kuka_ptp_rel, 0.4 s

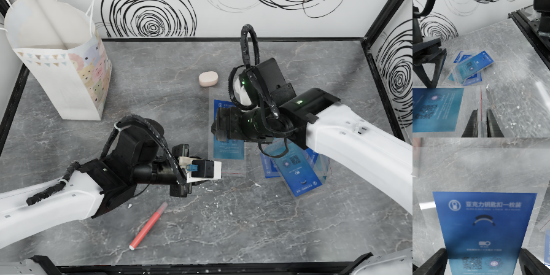R joints 33 93 70 -37 -9 31, 326 -65 149, 34 40 -85, 13 -92 -37, 79. L joints -42 85 37 17 37 40, 222 -26 148, 11 -91 -41, -95 2 -31, 10. Camera 3 1 721, 47 -1 -88, 0 -100 1

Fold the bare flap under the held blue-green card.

R: GRIP(64.5)
L: PTP_REL {A1 3.06, A2 5.80, A3 -2.49, A4 7.41, A5 2.45, A6 1.60}
L: GRIP(0.0)
